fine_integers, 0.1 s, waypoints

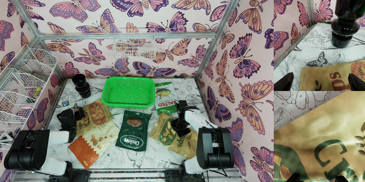R 230 -304 55, -3 0 -100, -89 -45 2, 44. L 369 369 103, 85 36 -38, 37 -93 -4, 94. Camera -112 -54 895, 63 0 -78, -1 -100 0
22986,-30417,5519,26652,-16439,-397,4361,36942,36888,10250,-23872,-4342,-15880,9361

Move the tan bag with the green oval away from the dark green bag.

23144,-30605,6380,26723,-16433,-201,4262,36942,36891,10253,-23870,-4344,-15881,9360
